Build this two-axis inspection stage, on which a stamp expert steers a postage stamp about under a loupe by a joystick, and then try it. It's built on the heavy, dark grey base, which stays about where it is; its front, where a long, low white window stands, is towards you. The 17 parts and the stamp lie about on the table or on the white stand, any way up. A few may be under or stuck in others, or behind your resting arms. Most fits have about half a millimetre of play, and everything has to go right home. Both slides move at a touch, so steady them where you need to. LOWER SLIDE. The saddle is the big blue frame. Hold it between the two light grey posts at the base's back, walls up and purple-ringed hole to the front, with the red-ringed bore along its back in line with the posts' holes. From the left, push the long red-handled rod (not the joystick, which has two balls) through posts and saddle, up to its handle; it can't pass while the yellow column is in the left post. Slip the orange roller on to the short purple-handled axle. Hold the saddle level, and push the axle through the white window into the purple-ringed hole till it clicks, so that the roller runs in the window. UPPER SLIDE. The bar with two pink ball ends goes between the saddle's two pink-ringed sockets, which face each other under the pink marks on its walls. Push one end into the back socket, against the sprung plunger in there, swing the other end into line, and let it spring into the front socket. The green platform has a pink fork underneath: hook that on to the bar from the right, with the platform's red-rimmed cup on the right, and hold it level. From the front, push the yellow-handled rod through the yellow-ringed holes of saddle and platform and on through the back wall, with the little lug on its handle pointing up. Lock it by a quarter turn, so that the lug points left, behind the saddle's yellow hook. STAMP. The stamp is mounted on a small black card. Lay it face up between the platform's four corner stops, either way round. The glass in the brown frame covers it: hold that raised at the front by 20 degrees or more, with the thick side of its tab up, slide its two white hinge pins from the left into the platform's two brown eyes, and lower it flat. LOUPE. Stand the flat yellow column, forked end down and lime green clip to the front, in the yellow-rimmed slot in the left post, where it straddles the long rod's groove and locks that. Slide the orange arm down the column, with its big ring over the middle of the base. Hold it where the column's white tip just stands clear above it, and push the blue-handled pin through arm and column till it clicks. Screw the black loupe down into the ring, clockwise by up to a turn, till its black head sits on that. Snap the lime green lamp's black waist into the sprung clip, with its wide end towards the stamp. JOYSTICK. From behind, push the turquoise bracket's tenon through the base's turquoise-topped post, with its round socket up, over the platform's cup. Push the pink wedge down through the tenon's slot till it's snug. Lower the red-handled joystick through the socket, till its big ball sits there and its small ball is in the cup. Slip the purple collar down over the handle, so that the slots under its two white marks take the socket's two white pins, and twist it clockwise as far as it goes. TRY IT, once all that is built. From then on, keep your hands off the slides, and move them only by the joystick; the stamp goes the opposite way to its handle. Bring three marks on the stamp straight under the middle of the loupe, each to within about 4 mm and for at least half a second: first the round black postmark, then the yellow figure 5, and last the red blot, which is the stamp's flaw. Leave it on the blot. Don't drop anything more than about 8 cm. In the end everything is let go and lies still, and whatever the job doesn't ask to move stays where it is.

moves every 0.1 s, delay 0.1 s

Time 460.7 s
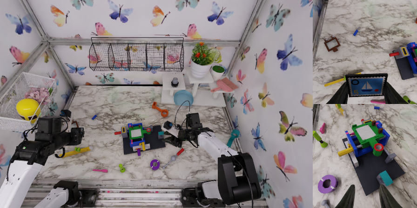C550 R513689348421558521526500597037 L409664340501574567600498501055

L495499511506503502500
L502495511507504500500
L504495511506503499500
L504496511506502499500
L503496511506502499500
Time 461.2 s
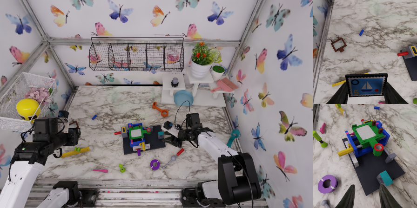C550 R513689348421558521526500597037 L405665341498574567600503500055

L503496509505502499500
L502495507504501499500
L502495505503501499500
L501497503
hold
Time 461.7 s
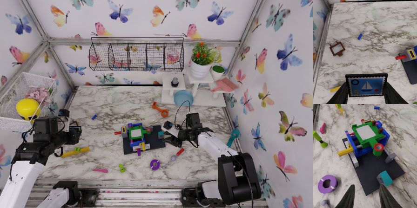C550 R513689348421558521526500597037 L406665343500571571600501499055

hold
hold
L512503502490496492500
L524505505480492485500
L543502517471490482500
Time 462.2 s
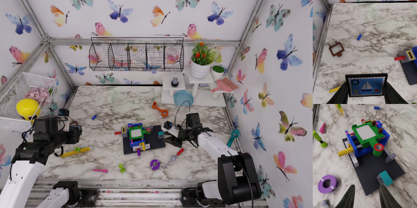C550 R513689348421558521526500597037 L408664344502572569600498499055

L554503524467489483500
L561508524467489488500
L562514519468488493500
L562518510471488497500
L562523506471487501500
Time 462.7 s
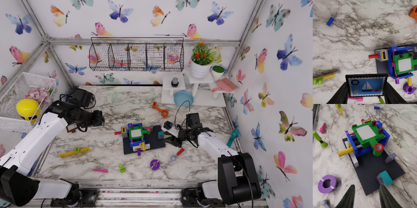C550 R513689348421558521526500597037 L433667358513592537598483507055

L560531498472487505500
L559535493473487508500
L557539487477489510500
L555540484480490511500
L544537486486494509500
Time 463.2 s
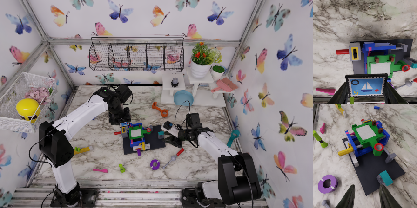C550 R513689348421558521526500597037 L463679362508599511598490517055

L534532491491497507500
L513528490493498506500
L502526491494499506500
L495519491495499506500
L493516491495499506500
